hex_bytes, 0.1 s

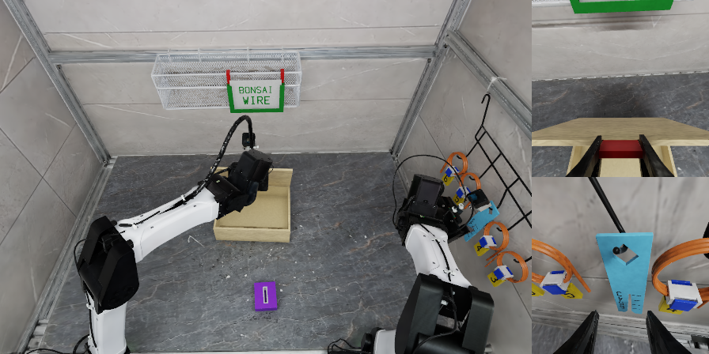R 489 664 420, 91 37 19, 16 10 -98, 51. L -48 640 583, 4 50 87, 100 0 -5, 36. Camera 885, -1 76 65, 100 1 0

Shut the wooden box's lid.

8057F97BD8008008007737888027C98047E3803A63
